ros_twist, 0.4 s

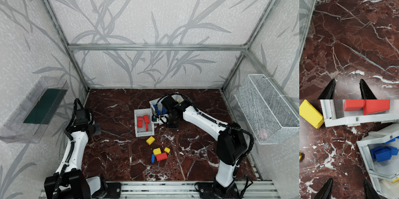R 338 -62 123, 23 13 -96, 97 -3 23, 50. L 290 377 136, 46 12 -88, 24 -97 -1, 39. Camera -106 58 904, 63 0 -78, 0 -100 0

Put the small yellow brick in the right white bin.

right_twist: {linear: {x: -0.152, y: 0.001, z: -0.054}, angular: {x: 0.03, y: 0.23, z: 1.45}}
right_gripper: {position: 0.051}
left_twist: {linear: {x: 0.000, y: 0.000, z: 0.000}, angular: {x: 0.00, y: 0.00, z: 0.00}}
left_gripper: {position: 0.039}
